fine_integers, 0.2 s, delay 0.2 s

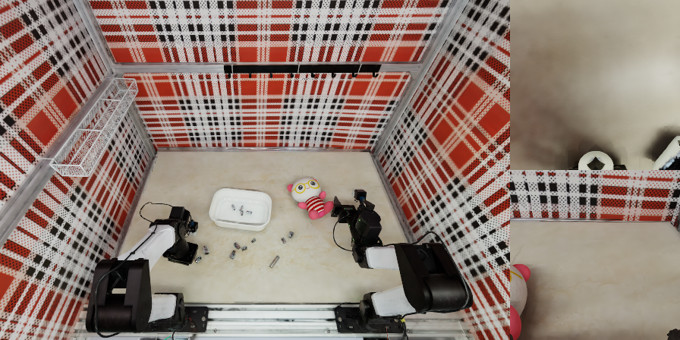R 379 -306 116, 97 -6 -22, -5 -100 4, 87. L 182 305 17, -3 1 -100, -22 -97 -1, 17. Camera -114 51 886, 64 0 -77, 0 -100 0
37909,-30553,11562,24013,-284,19243,8660,18184,30517,1654,-31122,3510,467,1650

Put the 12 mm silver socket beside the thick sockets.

37913,-30544,11578,24009,-285,19250,8660,18559,30574,1775,-31221,3168,133,0
